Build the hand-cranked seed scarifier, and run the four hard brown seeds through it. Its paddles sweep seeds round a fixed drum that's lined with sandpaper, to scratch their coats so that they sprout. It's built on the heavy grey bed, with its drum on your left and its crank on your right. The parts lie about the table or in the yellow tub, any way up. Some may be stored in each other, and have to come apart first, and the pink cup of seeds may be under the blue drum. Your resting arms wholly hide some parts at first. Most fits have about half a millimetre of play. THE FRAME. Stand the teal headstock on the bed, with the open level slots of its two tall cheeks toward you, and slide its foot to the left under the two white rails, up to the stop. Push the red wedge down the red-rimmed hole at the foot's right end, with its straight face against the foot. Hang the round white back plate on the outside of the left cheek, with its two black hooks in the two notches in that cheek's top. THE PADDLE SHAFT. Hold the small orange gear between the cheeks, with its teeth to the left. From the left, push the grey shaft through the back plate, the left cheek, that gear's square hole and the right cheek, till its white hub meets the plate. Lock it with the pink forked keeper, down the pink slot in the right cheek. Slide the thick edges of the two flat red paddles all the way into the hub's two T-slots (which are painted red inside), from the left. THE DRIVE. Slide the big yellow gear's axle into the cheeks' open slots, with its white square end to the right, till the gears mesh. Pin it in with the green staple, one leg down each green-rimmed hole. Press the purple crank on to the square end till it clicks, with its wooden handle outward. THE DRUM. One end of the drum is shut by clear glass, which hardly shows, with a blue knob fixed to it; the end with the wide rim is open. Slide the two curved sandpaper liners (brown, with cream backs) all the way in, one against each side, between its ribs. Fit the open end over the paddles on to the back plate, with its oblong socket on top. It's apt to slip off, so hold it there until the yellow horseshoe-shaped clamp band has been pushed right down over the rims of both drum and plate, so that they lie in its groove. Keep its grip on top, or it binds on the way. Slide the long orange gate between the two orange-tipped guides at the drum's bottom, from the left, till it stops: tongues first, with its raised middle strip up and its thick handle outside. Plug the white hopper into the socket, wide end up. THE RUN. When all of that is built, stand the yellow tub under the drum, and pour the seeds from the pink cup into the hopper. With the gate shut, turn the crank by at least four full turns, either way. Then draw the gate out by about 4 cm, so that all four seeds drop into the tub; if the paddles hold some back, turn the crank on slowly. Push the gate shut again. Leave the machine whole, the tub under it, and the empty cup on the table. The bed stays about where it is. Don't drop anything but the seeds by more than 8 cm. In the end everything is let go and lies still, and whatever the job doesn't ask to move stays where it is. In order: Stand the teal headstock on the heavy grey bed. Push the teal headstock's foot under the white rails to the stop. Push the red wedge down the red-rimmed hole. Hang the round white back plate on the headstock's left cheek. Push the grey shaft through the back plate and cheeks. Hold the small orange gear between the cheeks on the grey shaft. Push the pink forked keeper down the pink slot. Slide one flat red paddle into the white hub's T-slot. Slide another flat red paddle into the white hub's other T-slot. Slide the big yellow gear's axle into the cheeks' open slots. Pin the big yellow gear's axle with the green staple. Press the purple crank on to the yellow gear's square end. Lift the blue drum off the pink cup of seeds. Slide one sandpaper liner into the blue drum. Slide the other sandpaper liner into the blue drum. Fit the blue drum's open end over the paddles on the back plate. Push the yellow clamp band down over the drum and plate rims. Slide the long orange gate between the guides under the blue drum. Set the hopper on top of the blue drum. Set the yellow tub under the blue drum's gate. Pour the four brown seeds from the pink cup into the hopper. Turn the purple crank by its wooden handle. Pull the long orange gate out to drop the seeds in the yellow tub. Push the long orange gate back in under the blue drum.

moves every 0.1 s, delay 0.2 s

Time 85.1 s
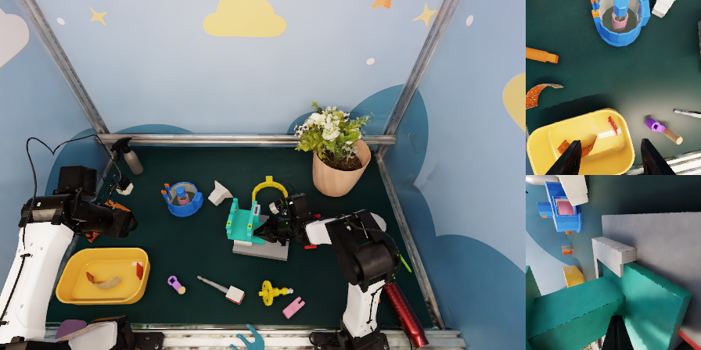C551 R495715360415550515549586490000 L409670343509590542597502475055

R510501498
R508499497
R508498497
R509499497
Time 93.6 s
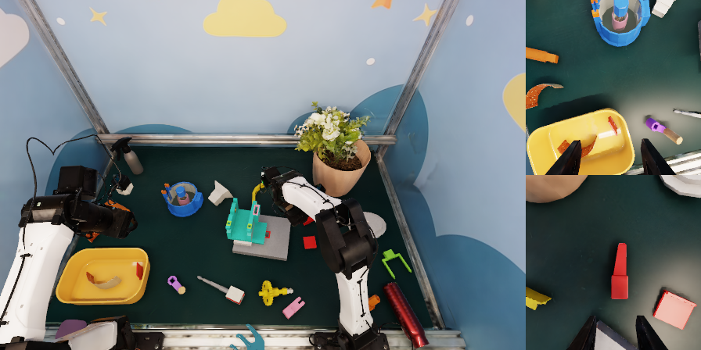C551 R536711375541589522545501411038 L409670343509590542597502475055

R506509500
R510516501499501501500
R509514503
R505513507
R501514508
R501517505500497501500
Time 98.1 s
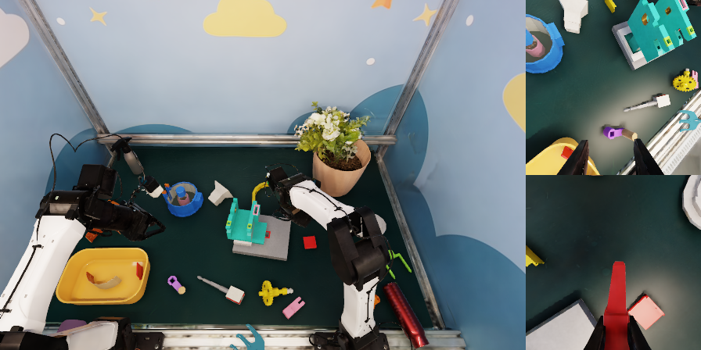C551 R536706370533591525578489439019 L433669341551581528575474440041

R481458494500471498490 L547497490497521479500
R480456495501471498490 L546496491497520479500
R480456495502471499490 L546495491497520479500
R481456494502471499490 L546494491497519478500
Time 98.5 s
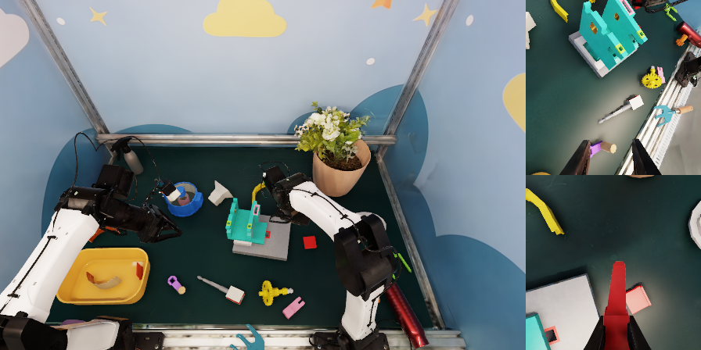C551 R532699367528592529591484463019 L446669338568572514557460428039

R481457494502471498490 L546493490497519478500
R481456494502471498490 L544493491496518477500
R480456493503471498490 L543493491496518478500
R481457492503471498490 L536493492496515480500
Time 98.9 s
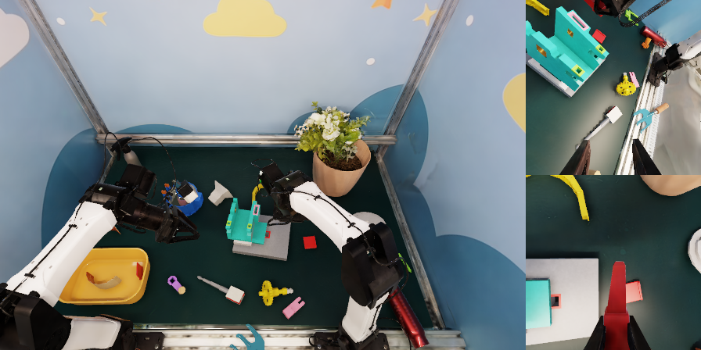C551 R528692364523592533597480489019 L460668336581559498535450421039

R482456492503471498490 L531493492497513482500
R482456492503471498490 L519493494498508487500
R481456491504471498490 L511495496498505491500
R481457490504471498490 L506497497497503494500
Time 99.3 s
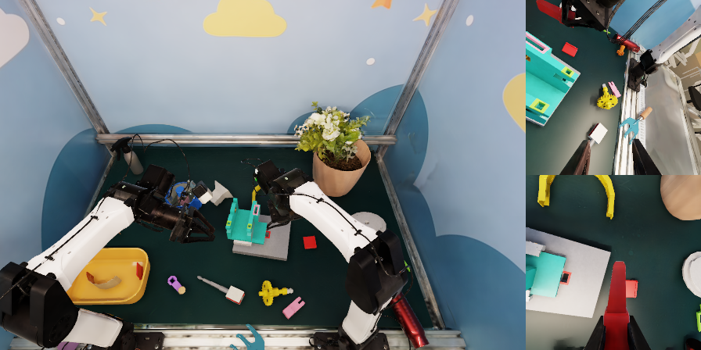C551 R523684361517592536596476517019 L470668334587546485515444419039

R482457489504471498490 L504499497497502495500
R482459490505471498490 L503500497497502496500
R483461490505471498490 L503500497497502497500
R482465489505471498490 L502500497497502498500
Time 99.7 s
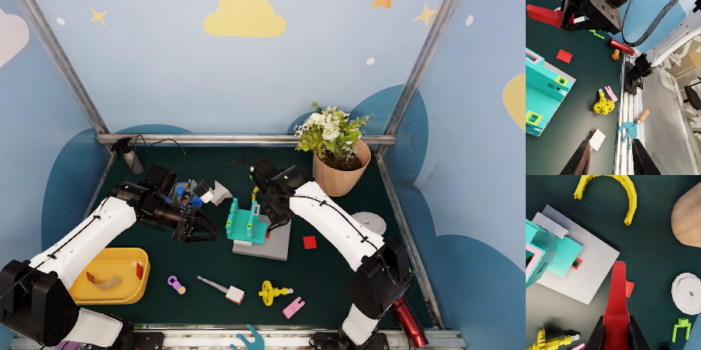C551 R519677359511592539586472542019 L471667334589542483511444418039

R482467489505471499490 L502500497498501498500
R481471489506472499490 L501500497
R481473490507472499490 L500500498
R480476490507471499490
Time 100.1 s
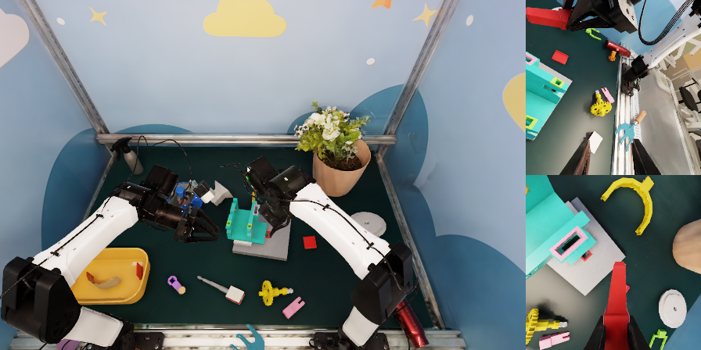C551 R516673356506591540572468561019 L472667334590540481509442419039

R480479491507471499490 L500498500
R480483491507471499490
R479485491508471499490
R478484491508471500490
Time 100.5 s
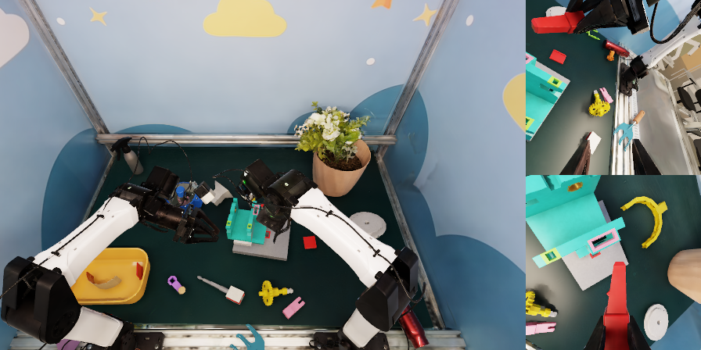C551 R512670353500591542551464578019 L472667333590539480508441420039

R478483491509471500490
R477482492509472500490
R477482492510472500490
R477482492510472500490
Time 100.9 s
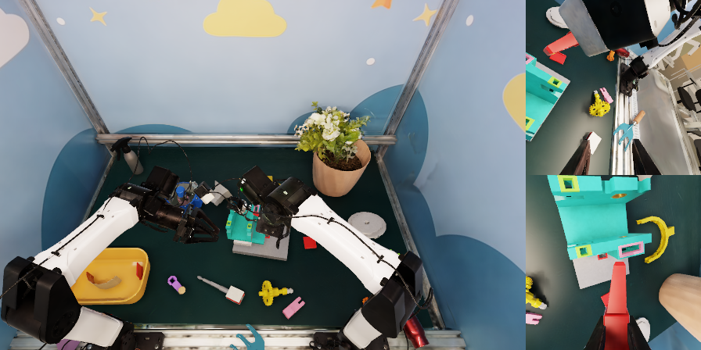C551 R507671349494590542523460589019 L472667334590539480508441420039

R478482491510472500490
R482481494509479502490
R482481495508480503490
R483482495508482503490
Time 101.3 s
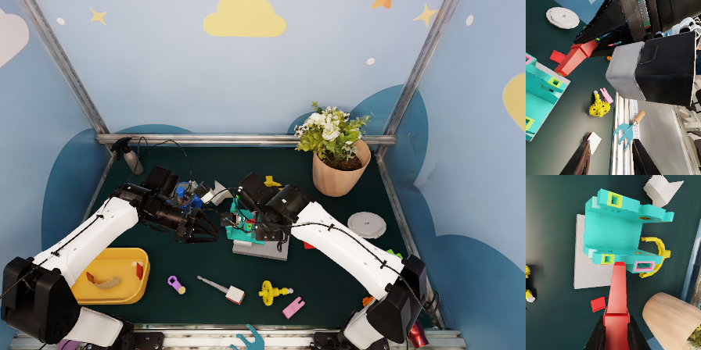C551 R504671346489589543500456590019 L472667333590539481508441420039

R482483494508482503490
R482483493508482503490
R483482494508482504490
R483481494508482504490
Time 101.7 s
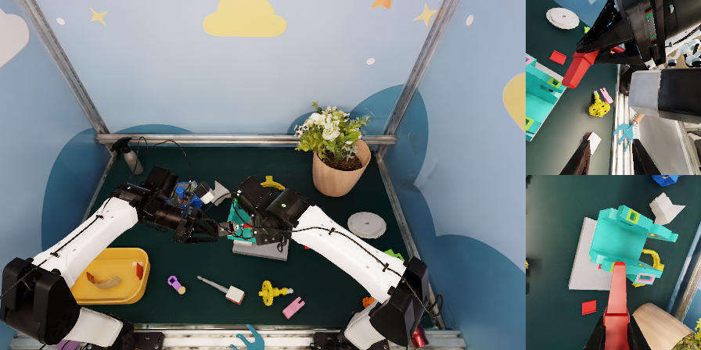C551 R501671344484589544481454587019 L472667333590539481508441419039

R484481494508485504490
R486481496507489505490
R488482497505493506490
R491482499505496507490
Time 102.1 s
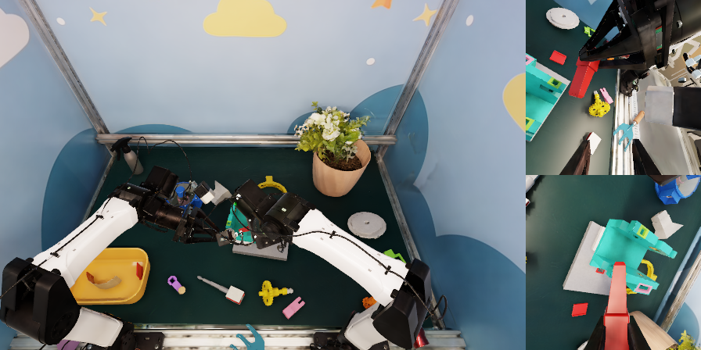C551 R499671343481588544468452582019 L472667333590539481508441419039

R491482499504497507490
R491482499504498507490
R492482499504498507490
R492483499504498507490
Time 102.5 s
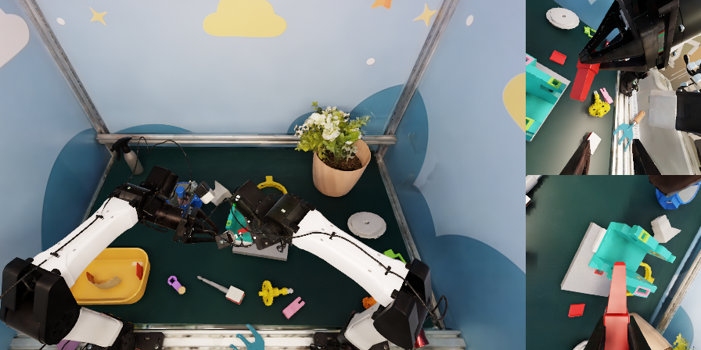C551 R498671343480588544465452580019 L472667333590539481508441419039

R494486499503499506490
R495491500502499503490
R497497501
R498499501
